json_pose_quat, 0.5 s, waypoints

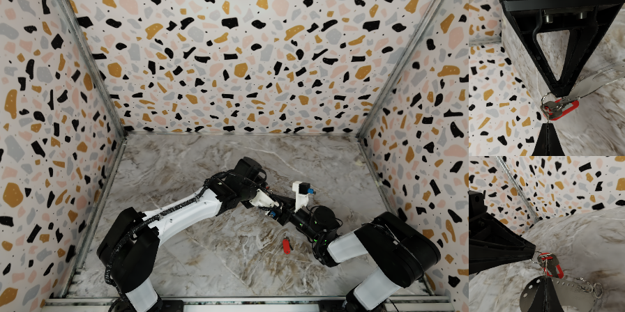R 317 -76 140, 71 70 -3, 60 -63 -49, 2. L 335 -40 170, 49 -57 -66, -42 51 -75, 2. Camera -115 75 875, 64 -2 -77, -1 -100 2
{"right": {"position": [0.317, -0.076, 0.140], "rotation": [0.418, -0.712, -0.097, -0.556], "gripper": 0.002}, "left": {"position": [0.335, -0.040, 0.170], "rotation": [0.149, -0.310, 0.856, -0.385], "gripper": 0.002}}

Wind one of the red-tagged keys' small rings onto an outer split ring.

{"right": {"position": [0.320, -0.072, 0.138], "rotation": [0.426, -0.713, -0.096, -0.549], "gripper": 0.001}, "left": {"position": [0.337, -0.037, 0.166], "rotation": [0.161, -0.310, 0.860, -0.372], "gripper": 0.000}}
